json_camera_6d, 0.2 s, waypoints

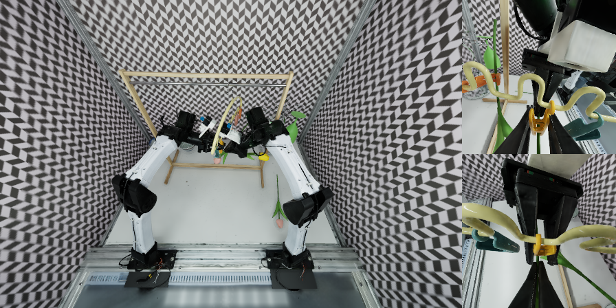R -17 -17 625, -76 29 59, 18 -77 61, 4. L -40 -36 617, 97 26 -1, -16 57 -81, 25. Camera 795, -1 -63 -77
{"right": {"position": [-0.017, -0.017, 0.625], "rotation": [-0.629, -0.569, -0.530, 0.180, -0.770, 0.612], "gripper": 0.004}, "left": {"position": [-0.040, -0.036, 0.617], "rotation": [0.199, -0.781, -0.592, -0.164, 0.569, -0.806], "gripper": 0.025}}

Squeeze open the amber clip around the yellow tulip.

{"right": {"position": [-0.017, -0.017, 0.624], "rotation": [-0.629, -0.569, -0.530, 0.180, -0.770, 0.612], "gripper": 0.000}, "left": {"position": [-0.040, -0.037, 0.615], "rotation": [0.196, -0.776, -0.600, -0.165, 0.577, -0.800], "gripper": 0.024}}
